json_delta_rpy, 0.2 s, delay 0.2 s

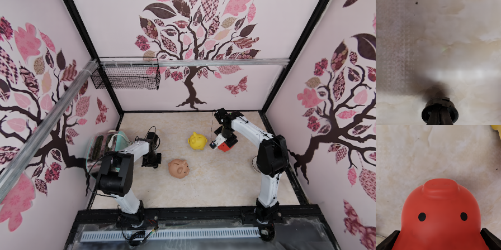R 381 -174 118, 16 -10 -98, 81 58 7, 83. L 277 250 26, 4 -5 -100, 2 -100 5, 1. Camera -135 62 883, 65 -1 -76, -2 -100 0

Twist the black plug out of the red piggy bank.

{"right": {"position": {"x": 0.0, "y": 0.1, "z": 0.0}, "grip": 0.47}, "left": {"position": {"x": 0.4, "y": 0.5, "z": 0.1}, "rotation": {"roll": -0.2, "pitch": 0.1, "yaw": 0.1}, "grip": 0.00}}
